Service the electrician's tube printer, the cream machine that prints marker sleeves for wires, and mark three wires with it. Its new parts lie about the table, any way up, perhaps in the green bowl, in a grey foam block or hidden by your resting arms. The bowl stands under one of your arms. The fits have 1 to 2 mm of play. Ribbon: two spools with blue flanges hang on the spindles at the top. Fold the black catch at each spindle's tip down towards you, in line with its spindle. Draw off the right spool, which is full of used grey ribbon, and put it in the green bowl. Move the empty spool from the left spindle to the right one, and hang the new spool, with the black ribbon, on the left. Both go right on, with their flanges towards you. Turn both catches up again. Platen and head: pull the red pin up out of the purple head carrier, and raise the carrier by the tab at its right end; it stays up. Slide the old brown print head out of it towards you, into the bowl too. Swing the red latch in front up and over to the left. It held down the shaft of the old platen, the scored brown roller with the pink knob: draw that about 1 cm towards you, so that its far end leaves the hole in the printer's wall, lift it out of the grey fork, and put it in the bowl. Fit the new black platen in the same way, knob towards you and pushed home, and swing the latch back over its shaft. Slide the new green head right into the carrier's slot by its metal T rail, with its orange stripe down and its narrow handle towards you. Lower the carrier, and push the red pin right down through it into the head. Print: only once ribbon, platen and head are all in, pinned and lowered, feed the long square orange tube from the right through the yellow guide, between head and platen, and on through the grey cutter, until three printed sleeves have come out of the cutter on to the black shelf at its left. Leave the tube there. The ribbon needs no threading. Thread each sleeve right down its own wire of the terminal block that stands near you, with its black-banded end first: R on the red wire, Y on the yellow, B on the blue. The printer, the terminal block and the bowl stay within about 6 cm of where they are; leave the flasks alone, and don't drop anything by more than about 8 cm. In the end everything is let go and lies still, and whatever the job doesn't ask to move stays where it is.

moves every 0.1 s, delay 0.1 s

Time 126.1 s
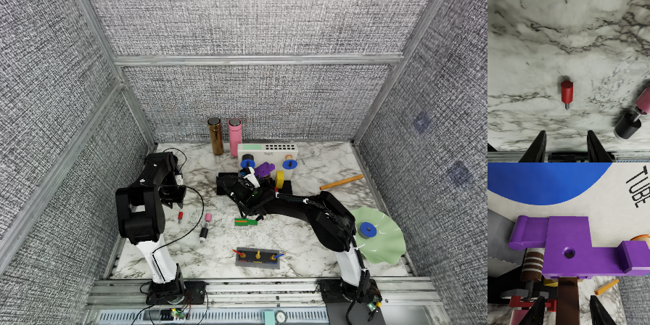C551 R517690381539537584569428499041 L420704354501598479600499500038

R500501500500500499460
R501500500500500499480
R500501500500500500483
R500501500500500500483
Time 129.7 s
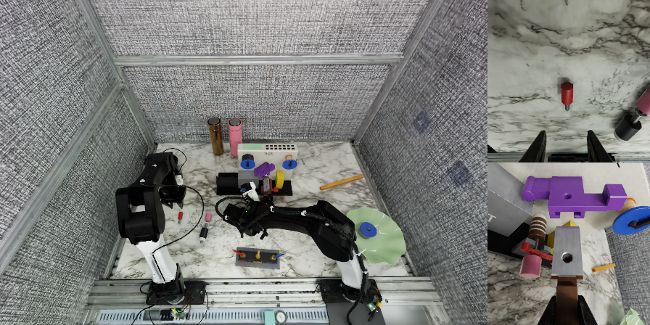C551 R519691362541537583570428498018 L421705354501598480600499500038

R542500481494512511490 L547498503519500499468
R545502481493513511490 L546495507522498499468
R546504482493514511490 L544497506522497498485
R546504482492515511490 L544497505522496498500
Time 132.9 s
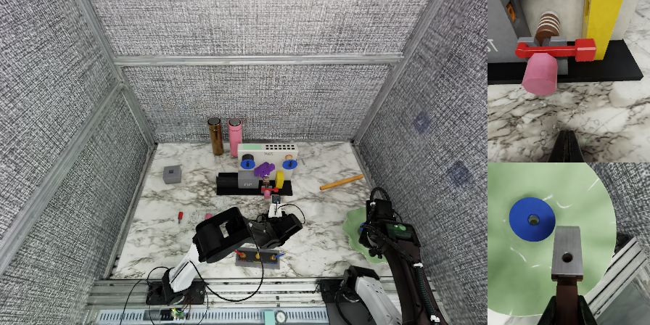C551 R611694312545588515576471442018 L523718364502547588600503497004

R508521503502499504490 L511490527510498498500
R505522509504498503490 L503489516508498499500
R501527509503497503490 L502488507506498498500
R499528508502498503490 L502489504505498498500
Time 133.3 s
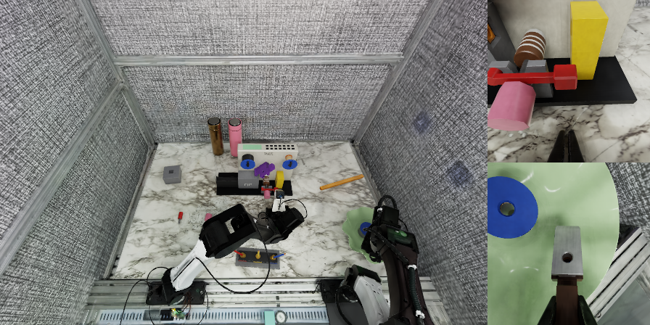C551 R614702308544589510574471439018 L527718371502542591600502496004

R498518511503497503490 L501491504505497498500
R499508513504497502490 L501491504505497498500
R500502514504497502517 L501492503504498498500
R499501512504497502517 L501496501
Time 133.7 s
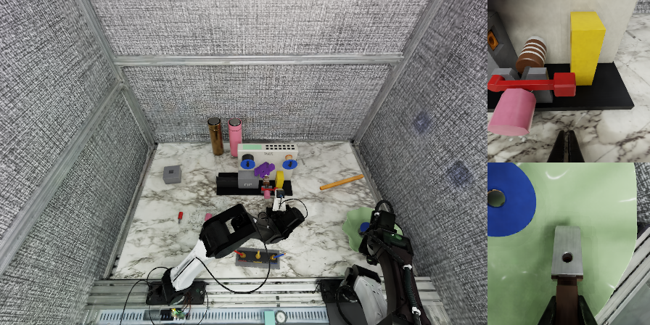C551 R614707308544589510574471439018 L527716372502540592600501498004

R499502510503497502515 L500498500
R498502509502497503500
R498503507501498503500
R498503505
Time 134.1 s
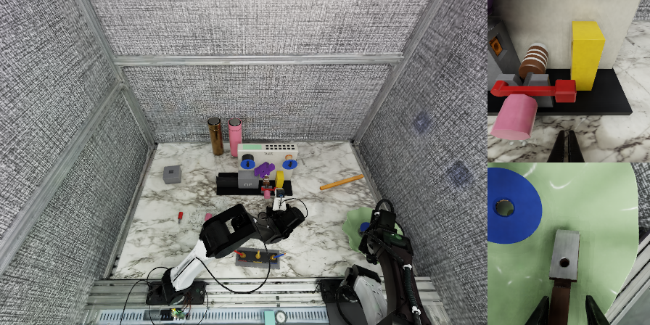C551 R614707310543589513575472440033 L527715373501538593600500499004

R499501503 L500502499
L500502499
hold
hold
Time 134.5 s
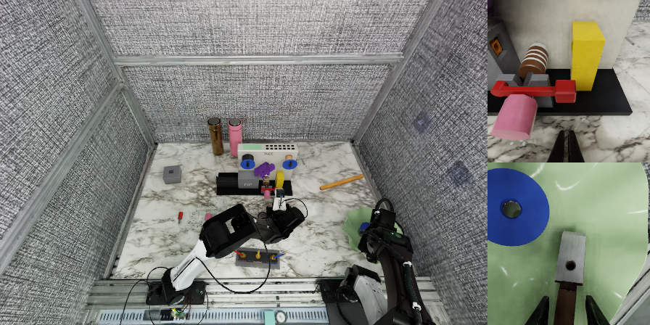C551 R614708311541590513576474440033 L527715373501538593600500499004

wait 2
R498485499
R496473498
R494465498
R495476496
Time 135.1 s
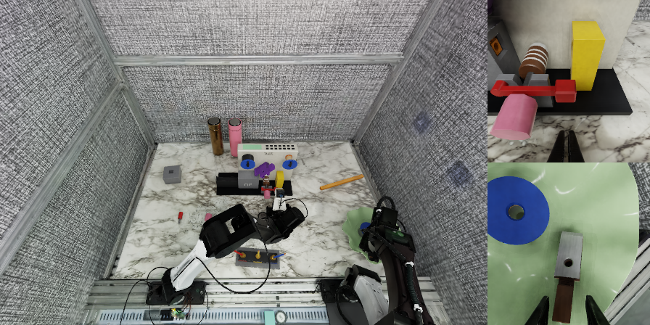C551 R613703312541590514576475441033 L527715373501538593600500499004

R495483491
R495486489497502500500
R496482492
R497482495
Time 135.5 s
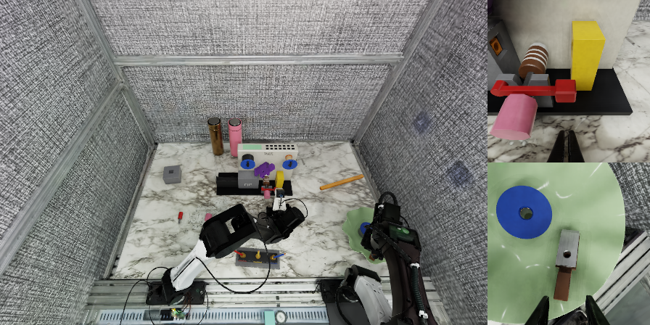C551 R612697311540591514577475441033 L527715373501538593600500499004

R498485494
R499488494
R500488494
R500488495
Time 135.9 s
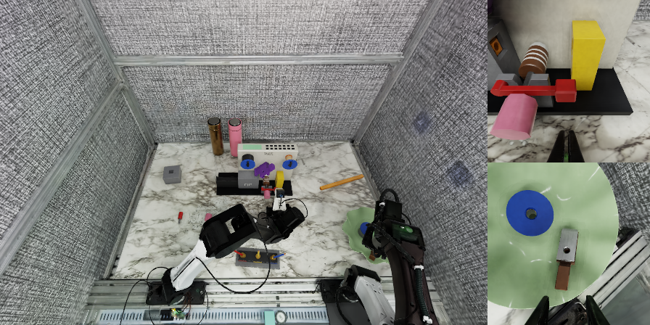C551 R611693311540591515577476441033 L527715373501538593600501499004

R500487495
R500490495
R501494495
R501496496
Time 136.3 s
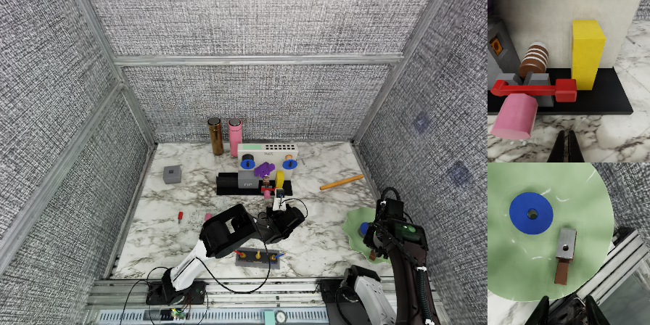C551 R610690311540591515577476441033 L527715372501538593600501499004

R502496497
R502496497
R502496497
R502497498
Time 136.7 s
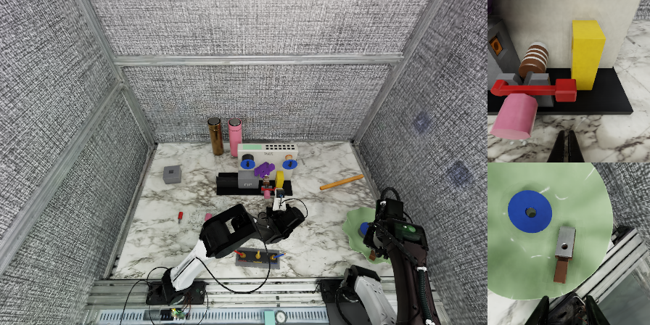C551 R610690310540590514576475440033 L527715372501538593600501499004

R502498499
hold
hold
hold
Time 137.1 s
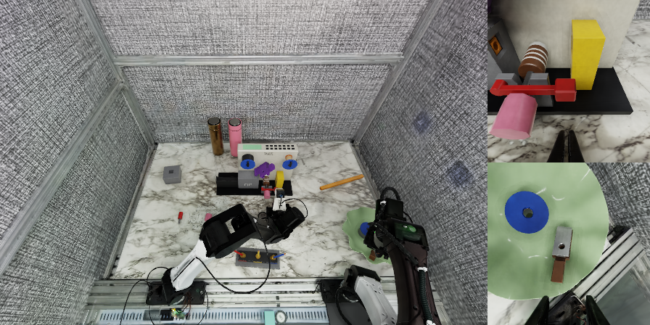C551 R611689310542590513576474440033 L527716372501538593600501499004

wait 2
L500500505
L501500509
L501500513
L502497518
L503493520
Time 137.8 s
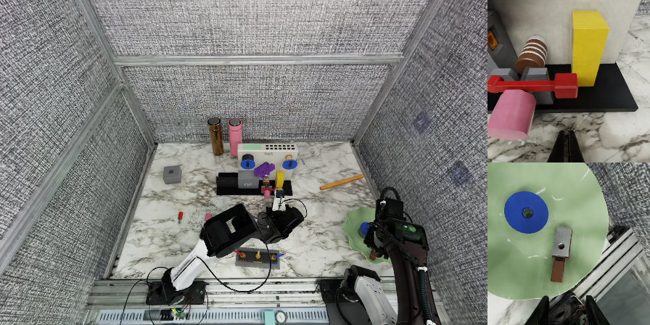C551 R611689310542590513576474440033 L527718373501539592600502498004

L505490520
L505490519
L505491520502500498500
L504491516502500498500
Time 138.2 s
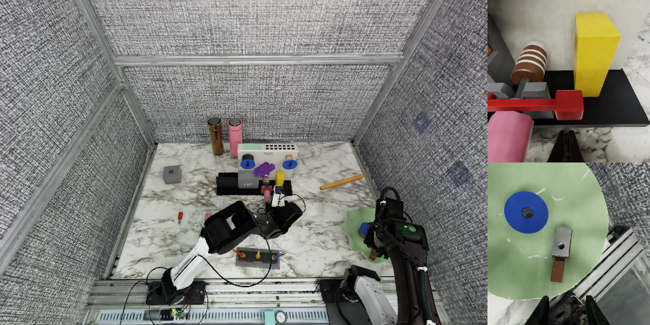C551 R611689310542590513576474440033 L526718378500540592600503499004

L504491511502500498500
L505487507502500498500
L505484505
L506478505
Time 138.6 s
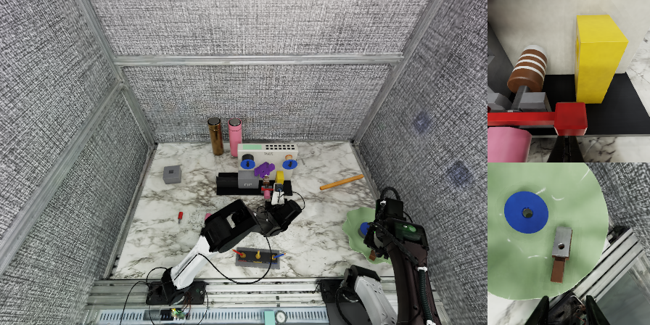C551 R611689310542590513576474440033 L526718380500540592600503499004

L507473504
L507465505
L507456505502500497500
L504449504503500496500
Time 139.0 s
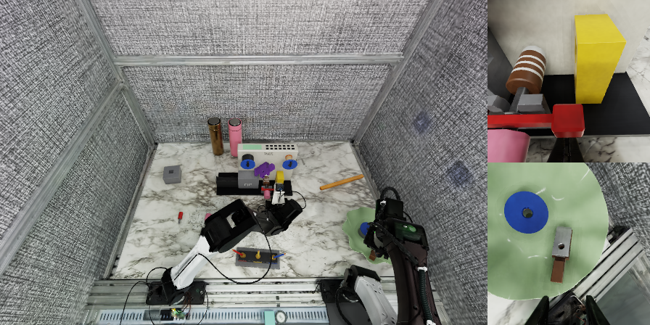C551 R611689310542590513576474440033 L526718380499541591600506499004

L502444505504500495500
L498444505504501494500
L494448505504500495500
L488452505504500495500
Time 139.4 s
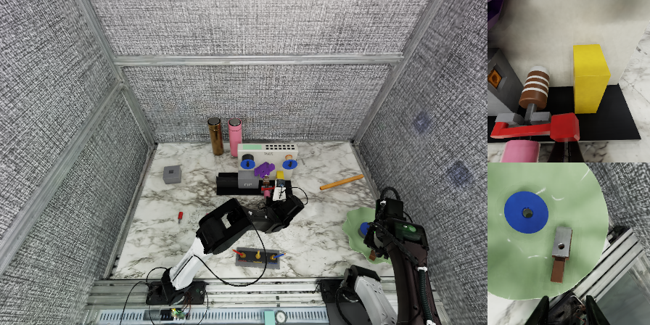C551 R611689310542590513576474440033 L526709380500541591600505498004

L483455506504500496500
L479459506504500496500
L478461507504499495500
L477463507505499495500
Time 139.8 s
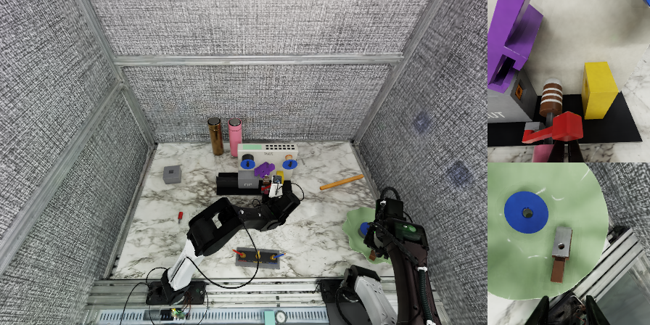C551 R611689310542590513576474440033 L522703380501542591600505497004

L476466508505499495500
L474469508505499495500
L474470508505498495500
L474474507506499494500
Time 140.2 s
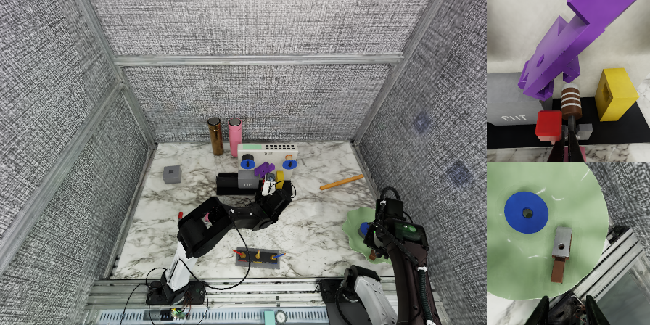C551 R611689310542590513576474440033 L514700380501542591600505497004

L475476507506499494500
L476480507506498495500
L479482508506498495500
L482482508506498495500
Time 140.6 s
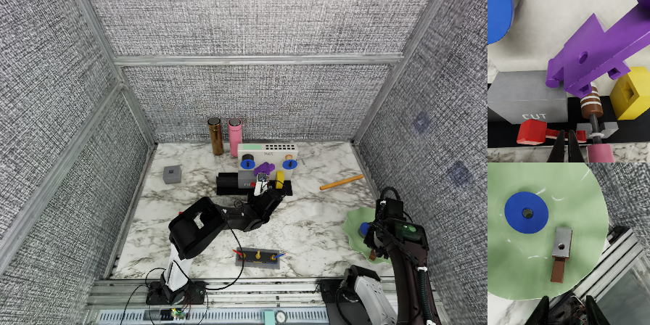C551 R611689310542590513576474440033 L507701380502542591600504496004

L487479508506498495500
L490478508506498495500
L492478508506498495500
L490480508506498495500
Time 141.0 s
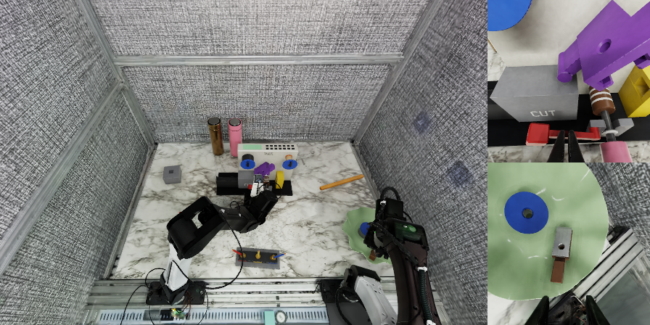C551 R611689310542590513576474440033 L504703380502542591600505496004

L490480508506498495500
L490481508506498495500
L491481508506498495500
L492481508505497495500
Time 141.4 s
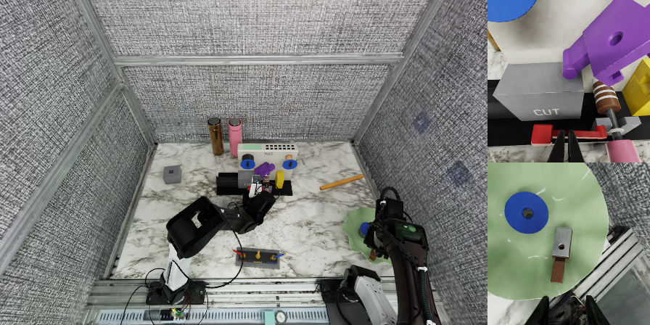C551 R611689310542590513576474440033 L503704380502542591600504496004

L492481508505497496500
L492481508504497496500
L492481508505497496500
L492481508505497496500
L492481508505497496500
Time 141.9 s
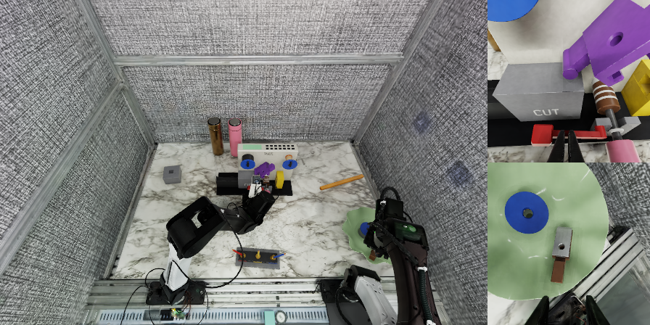C551 R611689310542590513576474440033 L503704380503541591600503496004

L492482508504497497500
L494484507504497497500
L495486507504497497500
L496488505503497498500
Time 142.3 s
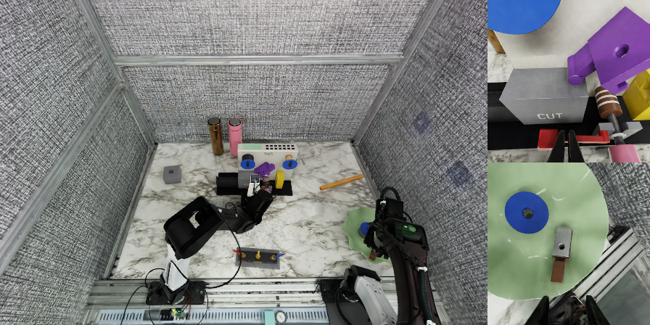C551 R611689310542590513576474440033 L501702381503540592600501496004

L498492502502498500500
L504496498
L508499496
L508500497
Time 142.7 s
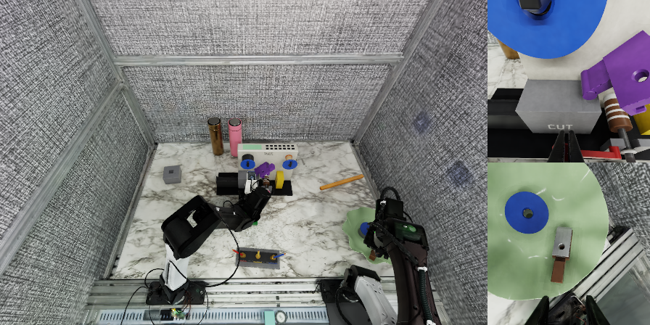C551 R611689310542590513576474440033 L498699383499537593600501501004

L507500497
L506500498
L505500498
L503501499
L502501499
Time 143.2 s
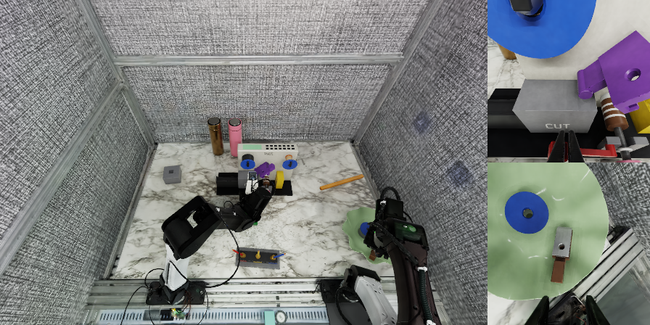C551 R611689310542590513576474440033 L499699382500537593600501500004

L502501499
L502501500
L501501500
hold
L500502500
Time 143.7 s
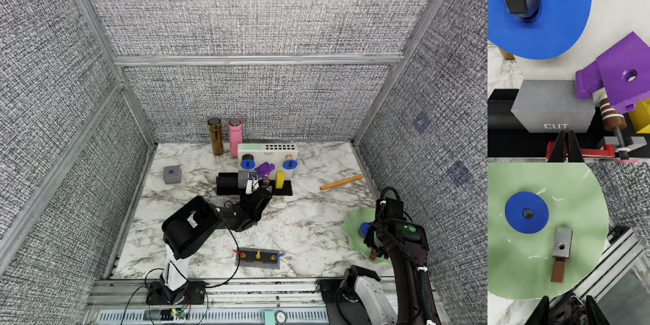C551 R611689310542590513576474440033 L500699382500537593600501500004

hold
hold
hold
hold
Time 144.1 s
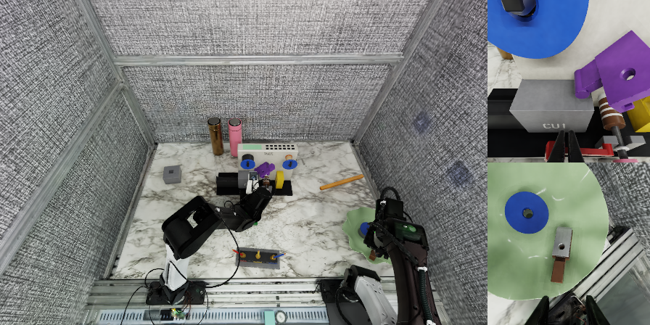C551 R611689310542590513576474440033 L500699382501537593600500499004

L497504500
L495507500
L493510500
L491513499
R489497510503498500500 L492514498
R479494521505495500500 L494511499
R480493521505496500500 L495509500
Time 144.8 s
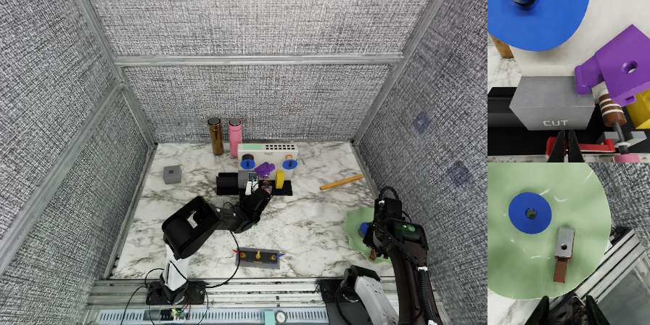C551 R609689312540590516578475443033 L500700382502537593600500498004

R480492520506500499515 L494509500
R480493520508502499515 L494510500
R478492521508500498508 L494510500
R477494522510501499500 L494508495498498502500
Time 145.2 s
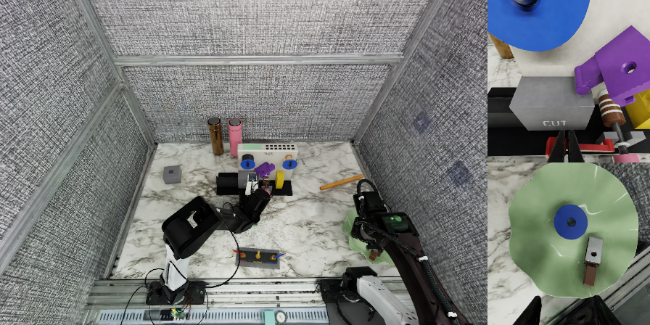C551 R599688320537590525584480449047 L500700382502537593600500498004

R475494524512500498500 L496504489498498502500
R472495527513499498500 L497501484498498502500
R483494521511501498500 L494501486498497503500
R483495521512502499500 L494500482496498503500
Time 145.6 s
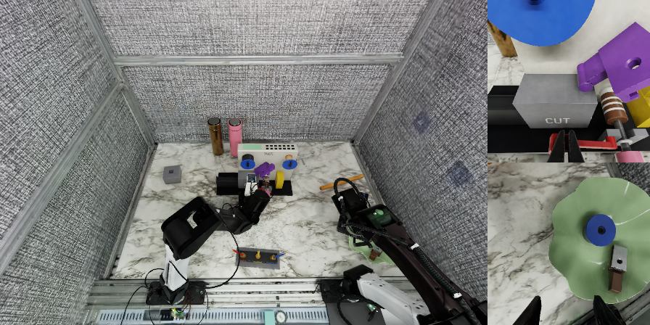C551 R589688327534588533588483455048 L499701380502537593600500498004

R479496522513500499500 L494499481496499503500
R469498526514496498500 L494497477495499502500
R479499521511499498500 L495495482497499501500
R479500520512499499500 L488493482496499500500
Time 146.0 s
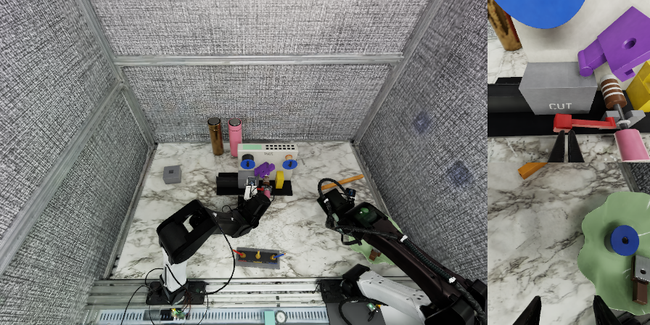C551 R579688333531585543590487459048 L498701375502541591600502497004

R476502521513499499500 L479493479495499500500
R468505522514496498500 L474492476493500500500
R478505517511498498500 L482493482494500500500
R480506516512498498500 L480497479492501500540
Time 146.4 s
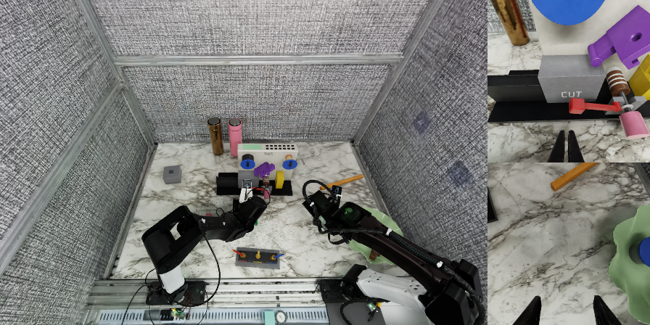C551 R569689339527581553593492464048 L493698370502544590600502497004

R477507517513497498500 L474504474488502502540
R469511519514495498500 L466506467485503502533
R478509515512497498500 L474503476489501501513
R478507516513498499500 L474505475488502502507
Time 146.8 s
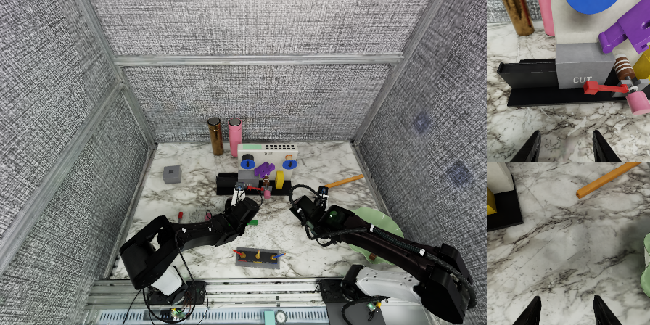C551 R559693343523576561595495470048 L486697363505552586600501494052

R474507517514497499500 L471510472486502503500
R467511519515495498500 L463510467484502504500
R477509515512497498500 L472507474487501502500
R477506516513497499500 L472508473486502503500
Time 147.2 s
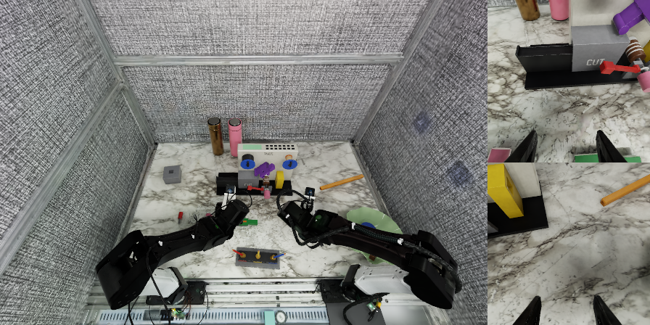C551 R549696347519570569597497476048 L478696356506560580600501492055

R473505517515496500500 L469512470484503504500
R466509518515493498500 L462511464483503504500
R477508513512495498500 L472509471487503504500
R476504515513495498500 L473510470486504505500
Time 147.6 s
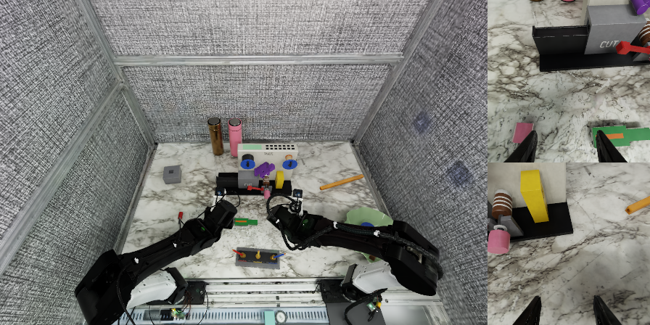C551 R539700351513563577599500483048 L469696349508568573600499490055

R473503517515495499500 L470513467484504506500
R465507519516493498500 L463512463482504505500
R475505515512495498500 L472510469486504504500
R477500516512496499500 L473512468485505505500
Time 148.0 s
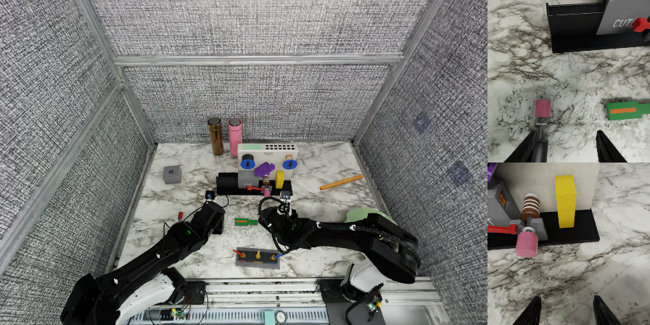C551 R529704356507555583600501491048 L461696342508575566599499489055

R478496517513496500500 L474514467484505506500
R477498517512496500500 L472512468485504505500
R478497515511496500500 L476510470486504504500
R484495517510498500500 L484513477489504503500
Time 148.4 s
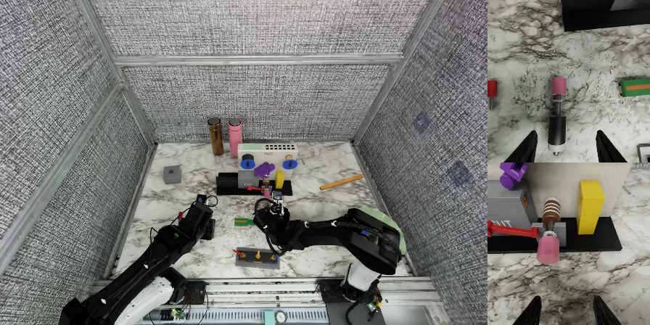C551 R522707360503549587600501497048 L453697335508582557599500487055

R489494517508499501500 L490516483491504503500
R494496517507500500500 L494517488493504502500
R497497515505501500500 L495515491494503502500
R499498514504501500500 L496512494496502501500
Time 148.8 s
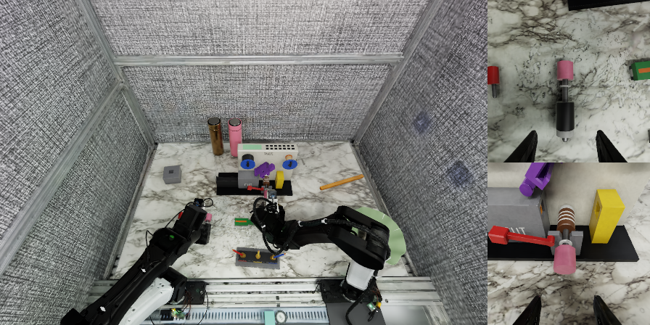C551 R518707363499544590600501500048 L450701331508586551599500484055

R498499512503501500500 L497510496497502501500
R498500511503500500500 L497509497
R498502511 L498508498
R499501508 L499505498
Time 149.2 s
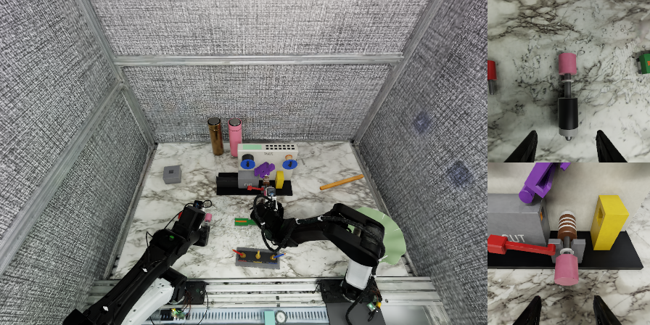C551 R517707366500542591600501500048 L448704330508587549599501483055

R499500506 L500503499
R499499504
R499500503
R500500503 L499501498
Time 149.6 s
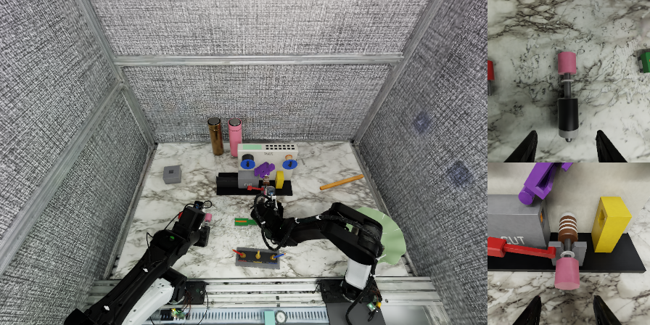C551 R517707367499542591600501500048 L449705330508587549598501482055

R500500503 L499501498
R500500503 L499501498
L499501498
L499501498
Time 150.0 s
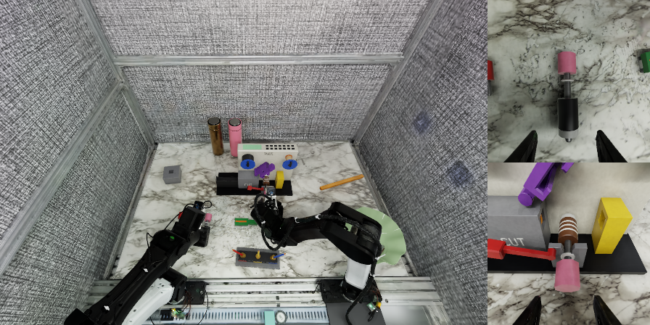C551 R517707368500541591600501500048 L449705330508587549598501482055

L499501498
L499501498
L499501498
L499501498
